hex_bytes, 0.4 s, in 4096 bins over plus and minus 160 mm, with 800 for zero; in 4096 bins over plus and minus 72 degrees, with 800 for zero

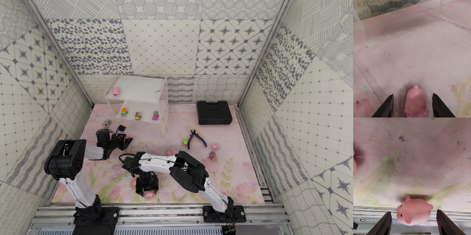R -137 871 211, 5 93 -37, 99 0 15, 62. L -309 865 538, 44 52 73, 85 3 -53, 53. Camera 903, 0 77 63, 100 -1 0

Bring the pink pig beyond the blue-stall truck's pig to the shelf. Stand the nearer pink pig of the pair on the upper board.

80C82A85A7F07F38045357B581185E7FA7F67FF720
